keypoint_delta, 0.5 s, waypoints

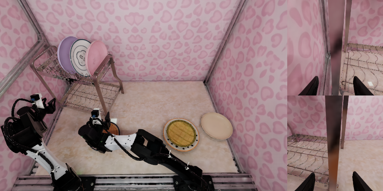R -245 725 468, 5 9 99, 100 -1 -5, 59. L -608 726 575, 2 9 100, 100 -1 -2, 59. Camera 873, 0 77 64, 100 1 0

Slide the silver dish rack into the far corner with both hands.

R504500554494501500503501500 L501498553503500501494500501
